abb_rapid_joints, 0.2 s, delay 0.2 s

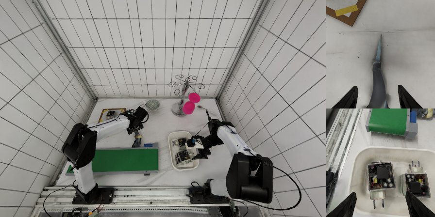R joints -7 84 55 -76 -38 -112, 196 -226 126, -12 64 -76, 98 17 -1, 78. L joints -33 113 80 -44 -24 -59, 386 139 69, 39 22 -89, 48 -87 0, 57. Camera -54 -65 800, 65 0 -76, 0 -100 0
T_ROB_R: MoveAbsJ [-7.4,83.9,55.5,-76.2,-38.1,-111.8], vmax, fine, tool0;
T_ROB_R: g_MoveTo 77.5;
T_ROB_L: MoveAbsJ [-32.6,112.8,80.1,-44.2,-23.6,-59.3], vmax, fine, tool0;
T_ROB_L: g_MoveTo 56.7;

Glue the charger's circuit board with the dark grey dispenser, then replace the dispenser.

T_ROB_R: g_MoveTo 77.6;
T_ROB_L: MoveAbsJ [-32.7,117.6,73.6,-33.5,-23.2,-58.9], vmax, fine, tool0;
T_ROB_L: g_MoveTo 55.6;
